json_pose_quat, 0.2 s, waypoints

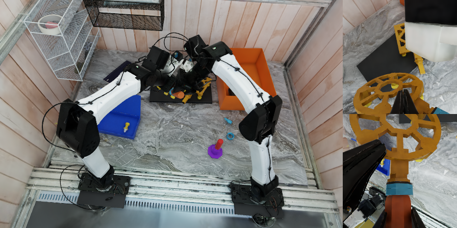R 326 37 223, -7 54 -84, 4 -84 -54, 28. L 391 70 220, 59 -36 -72, -62 -78 -12, 0. Camera -186 33 894, 52 3 -85, 7 -100 1
{"right": {"position": [0.326, 0.037, 0.223], "rotation": [0.280, -0.959, -0.030, 0.026], "gripper": 0.028}, "left": {"position": [0.391, 0.070, 0.220], "rotation": [0.069, 0.870, -0.326, 0.365], "gripper": 0.000}}

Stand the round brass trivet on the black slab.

{"right": {"position": [0.328, 0.030, 0.218], "rotation": [0.254, -0.967, -0.010, 0.020], "gripper": 0.000}, "left": {"position": [0.391, 0.072, 0.219], "rotation": [0.066, 0.879, -0.309, 0.356]}}
